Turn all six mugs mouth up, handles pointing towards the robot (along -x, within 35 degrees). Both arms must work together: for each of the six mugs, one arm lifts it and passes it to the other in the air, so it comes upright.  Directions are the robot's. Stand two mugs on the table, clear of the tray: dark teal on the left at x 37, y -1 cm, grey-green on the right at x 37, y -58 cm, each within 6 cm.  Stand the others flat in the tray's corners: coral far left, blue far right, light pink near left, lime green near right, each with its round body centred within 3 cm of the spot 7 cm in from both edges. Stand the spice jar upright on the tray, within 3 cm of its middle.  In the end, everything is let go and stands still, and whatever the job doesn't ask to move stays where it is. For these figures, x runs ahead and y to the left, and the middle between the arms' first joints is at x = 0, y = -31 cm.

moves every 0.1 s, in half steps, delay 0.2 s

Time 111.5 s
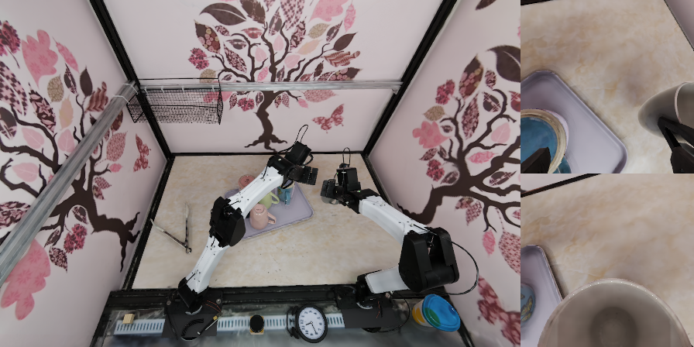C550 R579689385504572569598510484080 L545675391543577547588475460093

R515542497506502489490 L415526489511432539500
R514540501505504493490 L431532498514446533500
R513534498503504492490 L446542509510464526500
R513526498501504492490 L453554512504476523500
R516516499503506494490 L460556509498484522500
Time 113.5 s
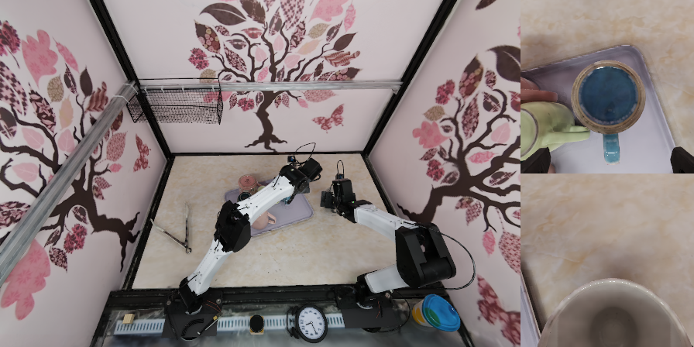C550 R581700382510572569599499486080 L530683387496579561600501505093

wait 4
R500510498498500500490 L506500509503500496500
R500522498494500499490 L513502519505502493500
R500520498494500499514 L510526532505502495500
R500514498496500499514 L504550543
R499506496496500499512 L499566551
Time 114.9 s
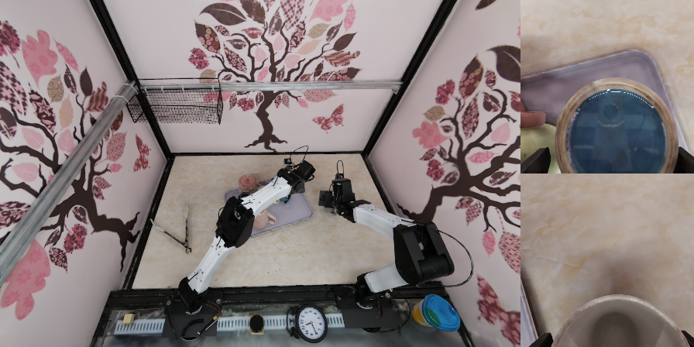C550 R581701384511571570599500485092 L528697397495579561600502506093

R501512486492500499500 L506514521
R501512486492500499500 L505510515500504498500
R500510488494500499500 L506506509
R500508490 L507506505
R499506494 L508502503
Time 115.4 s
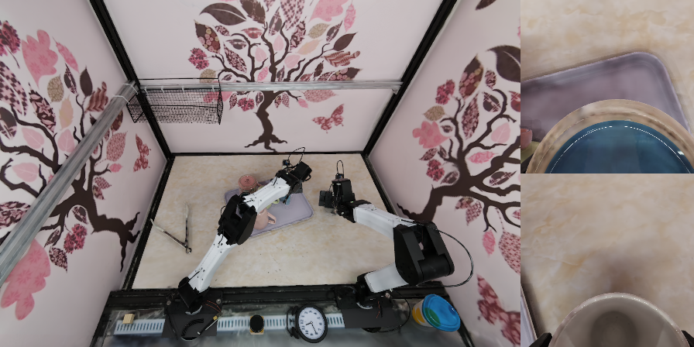C550 R582701383511572569599499485092 L527703401495579561600502506093

R501504496 L506496503
L508494501500502498473
L509492497498502498473
L507492497500500498482
L507490497500500498482
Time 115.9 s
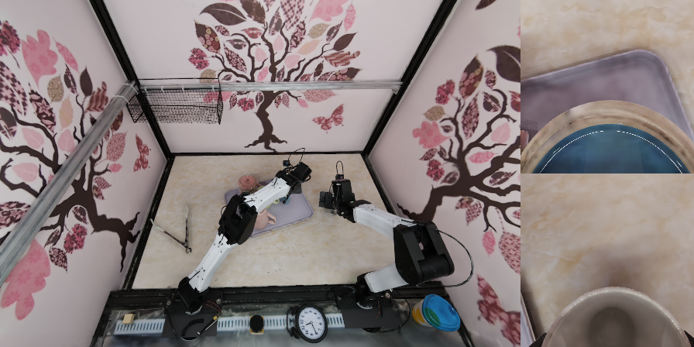C550 R582702383512573568599498485092 L528704401496580560600502505085

L504482501500500498482
L503474505
R496482491 L505442507508500491490
R493464484 L508412510513498484490
R495444469498500500500 L524386525525488462490
R496430457496500499500 L540358538537480440490
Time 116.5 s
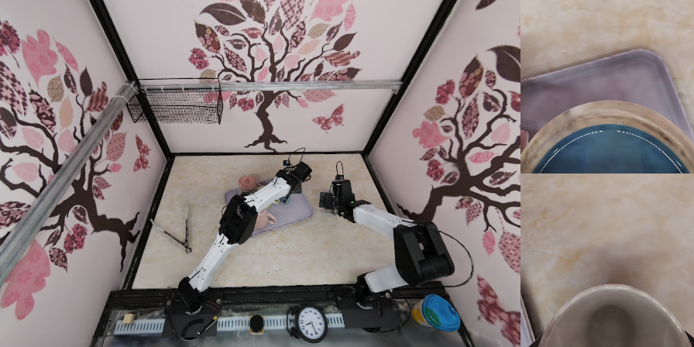C550 R582702382512573567599498485092 L528704401495580560600502505085

R469412460487490514500 L550344550547472419490
R443400465479480529500 L557332555554468406490
R428406495465474549500 L557324557555468398490
R425424513454472563500 L557318557556468392490
R427438523446472572500 L550310552555470388490
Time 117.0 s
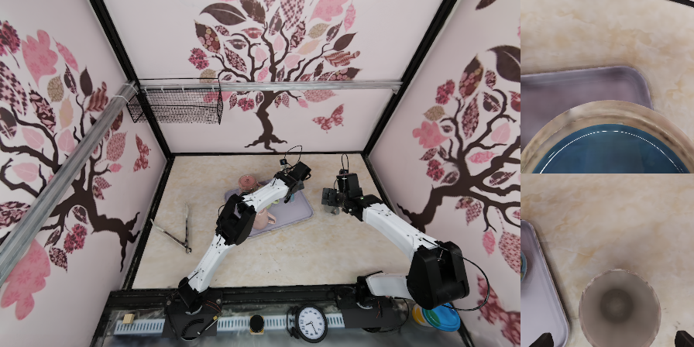C550 R578685377504575566599504490092 L532701404505574567596478516086

R429446522443472579500 L546302547555472386490
R426434515448472586500 L540292540555474384490
R428416514455474591500 L535280533556478380490
R440406516459478594500 L524272523556482378490
R448400517462480597500 L518264515557484376490
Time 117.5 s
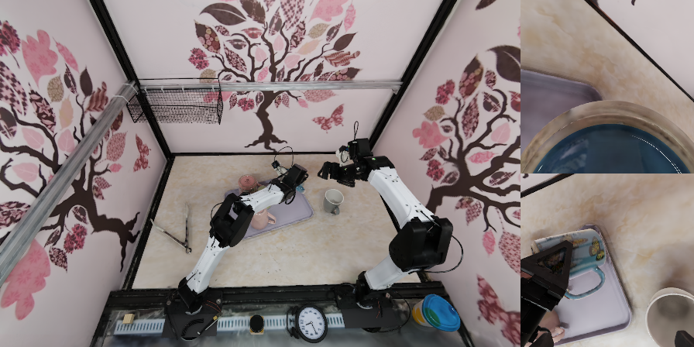C550 R570670387469582548593538496092 L536696408519558579575440526086

R462396520466482600500 L507256505557488376490
R470392521467484602500 L501250496557492374490
R475412538480488586500 L491256484555496378490
R476432557489494571500 L484260477553500384490
R454468541491494549500 L481276472549502397490
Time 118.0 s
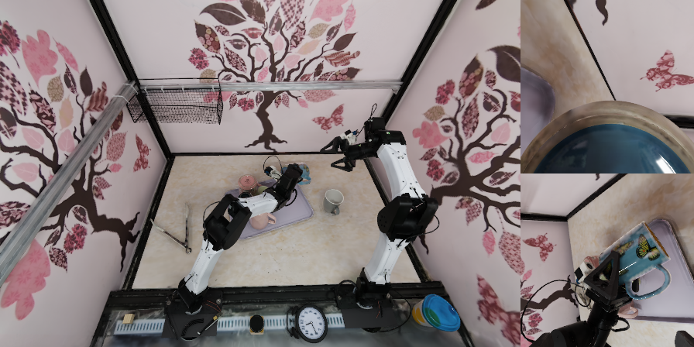C550 R565650398425557533558581492092 L537686408532531590528407522086

R438490527494492533500 L477288469547504409490
R439500509496492522500 L483304472542504426490
R441506500495490515500 L486318475539504440490
R464490496500492512500 L491328482537504452490
R483474495506494511500 L491336484536504458490
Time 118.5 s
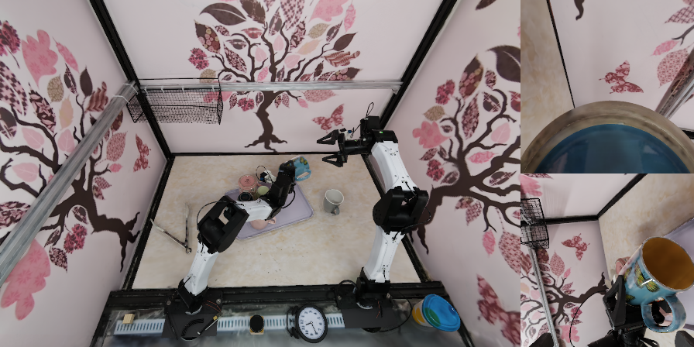C550 R559649405414543529540591485092 L534677405536511593493401515086

R491472494506494509500 L493342484533504461490
R491474492504494509500 L493346484533504465490
R492474490504494509500 L493348484532504467490
R492474490504494509500 L493348484532504467490
R493476493505494507500 L492354486530504469490
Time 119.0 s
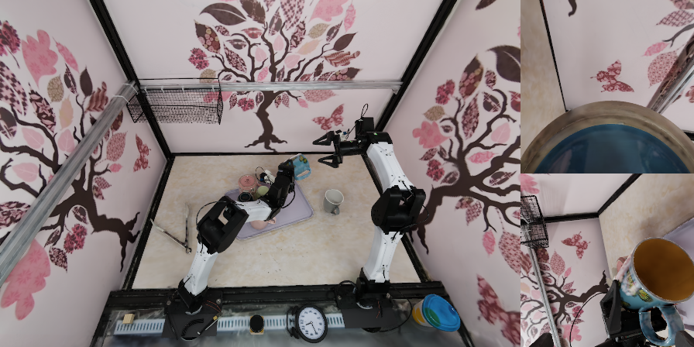C550 R556650405414542529539591485092 L534675405536507593487402513086

R495478495505496505500 L494378489527504472490
R497482495 L497414493520502479490
R498490498 L500456498512502488490
R498494498 L506488501505502495490
L506500501
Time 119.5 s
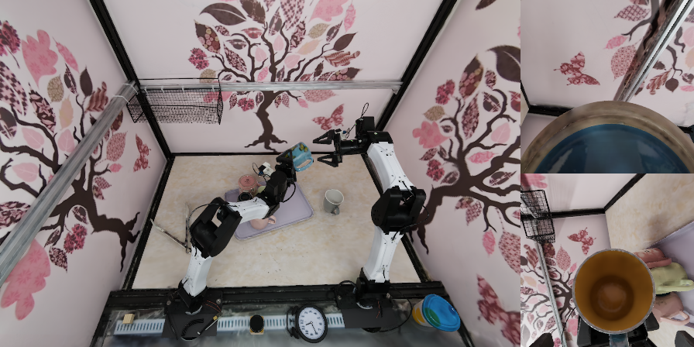C550 R555647404412538527536592487092 L532657404537491593474403501086

L506502503
L506504503
L506506503
L504506503
L504508503
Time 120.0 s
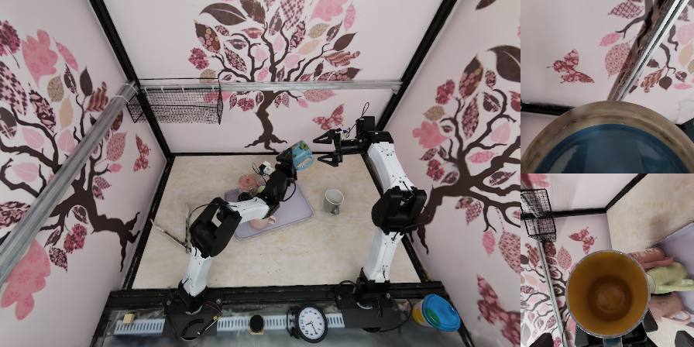C550 R555647404411538527535593487092 L533655403537488592472404499086

L504512503
L504512503
L504512503
L502514502
L502512502
L500508500
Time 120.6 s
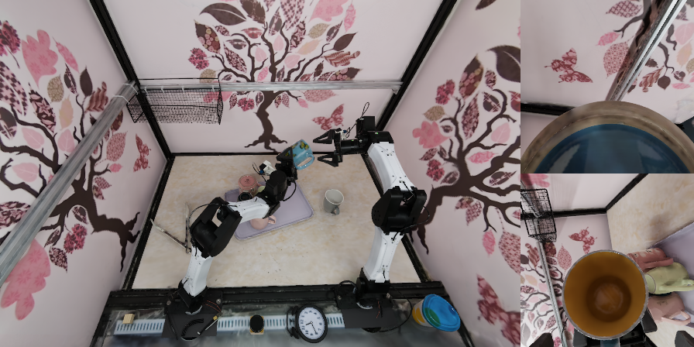C550 R555647404411538527535593488092 L533655404537488592472404499086

L500504500
hold
hold
R493502507500502500500
R485500514502504500500
R463506516
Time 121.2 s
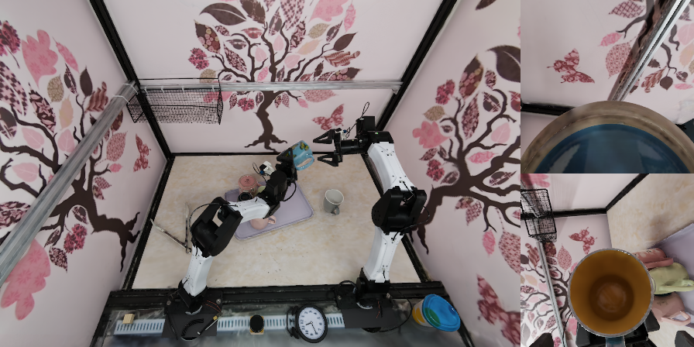C550 R555647404411538527535593488092 L533656404537489592473404499085

R443516514
R435528513
R438534517
R452532518494504499500
R456528517 L505502495
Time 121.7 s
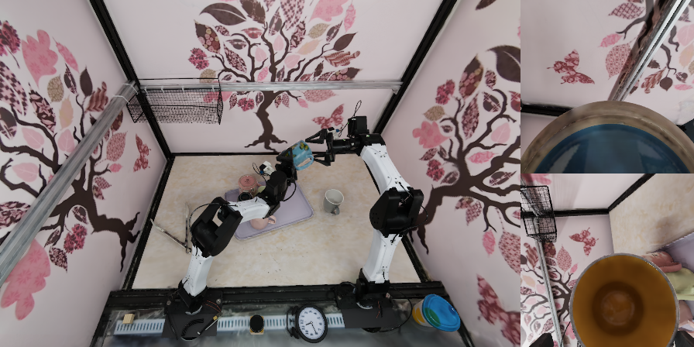C550 R548647405411537528536593490092 L533656404537489592473404499085

R469522515496502501500 L505502495
R474522511 L505502495
R478522508 L507502495
R482520507 L507502495
R487518506 L507502495
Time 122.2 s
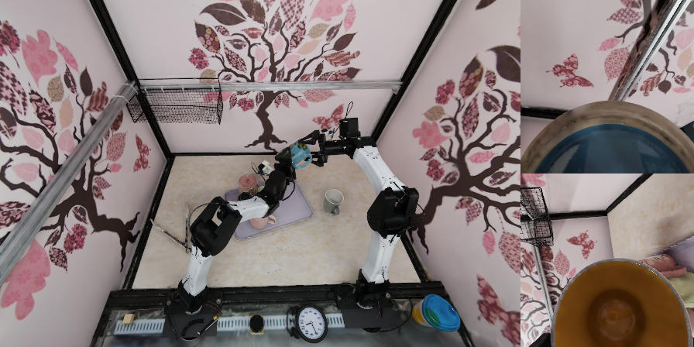C550 R541650407412538529536592488093 L531656405535488593472404498085

R487518504 L507502495
R489518504 L507502495
R489516504 L507502495
R493512503 L505502497
R497510504 L502502498
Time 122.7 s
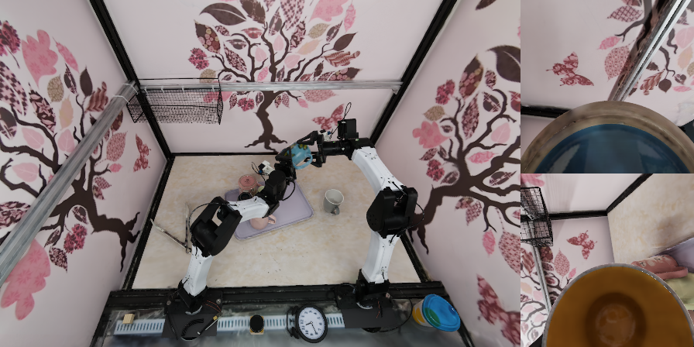C550 R540651407412538529536593488093 L532656405536488593472404499085

R497510504 L502502498
R498508502
R498508502
R498506500
hold
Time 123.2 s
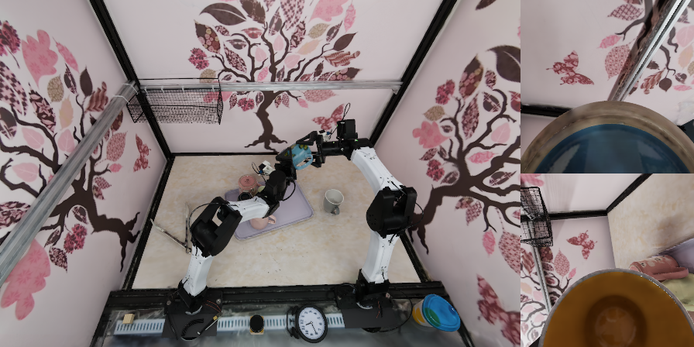C550 R539651408412538529536593488093 L532656404537488592473404499085

L496502501
L496502501
hold
R500502498498498500474 L496502501
R500502498498498500474
R500498498500498500482 L500504502
R500496498500498500482
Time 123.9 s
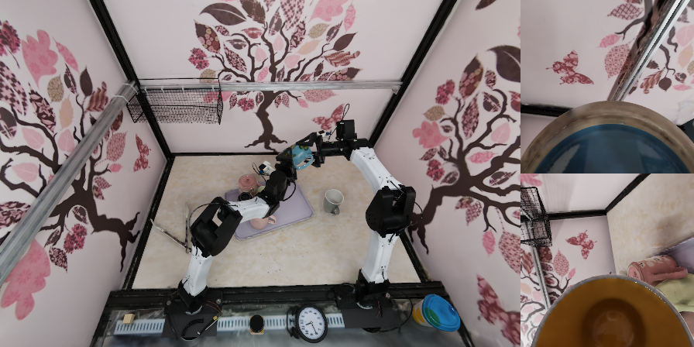C550 R539652408412538528535593487086 L532656404536488592472404499085

R500496498500498500482
R500496498 L498500500500500502514
R500494498 L498500500500500502509
R500494498 L500500500500500502508
R500488498
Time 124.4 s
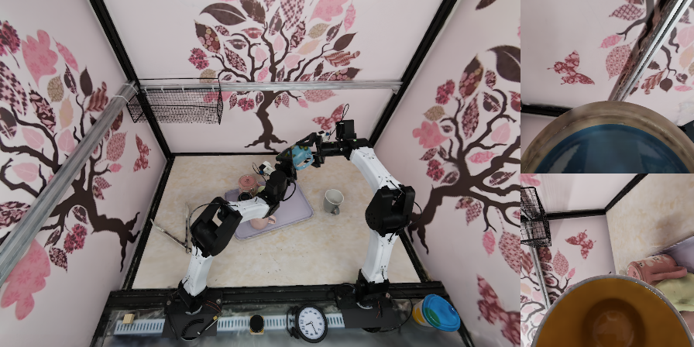C550 R539653408412538528536592486086 L533656404537489592472404499089

R500486498 L496498501
R500486500 L496498501
R500486500 L494496489502498500500
R500486500 L492492476502498498500
R500488500 L480496454
R500490502 L471498436503496496500
